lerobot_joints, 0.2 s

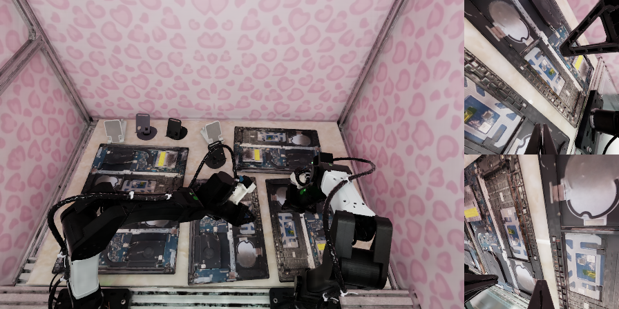R joints -10 84 56 -60 -29 0, 257 -266 97, 10 47 -88, -13 -87 -48, 0. L joints -56 112 69 0 25 -30, 223 -157 89, 1 -78 -62, -60 -50 62, 0. Camera -139 -80 882, 62 -2 -79, -1 -100 2
{"right_j1.pos": -9.6, "right_j2.pos": 84.3, "right_j3.pos": 55.9, "right_j4.pos": -59.6, "right_j5.pos": -29.2, "right_j6.pos": 0.0, "right_grip.pos": 0, "left_j1.pos": -56.3, "left_j2.pos": 111.6, "left_j3.pos": 69.2, "left_j4.pos": 0.1, "left_j5.pos": 25.2, "left_j6.pos": -29.9, "left_grip.pos": 0}

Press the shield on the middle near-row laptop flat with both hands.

{"right_j1.pos": -2.6, "right_j2.pos": 87.2, "right_j3.pos": 59.1, "right_j4.pos": -54.3, "right_j5.pos": -29.5, "right_j6.pos": 6.4, "right_grip.pos": 0, "left_j1.pos": -51.8, "left_j2.pos": 106.1, "left_j3.pos": 66.3, "left_j4.pos": -5.5, "left_j5.pos": 29.7, "left_j6.pos": -27.7, "left_grip.pos": 0}
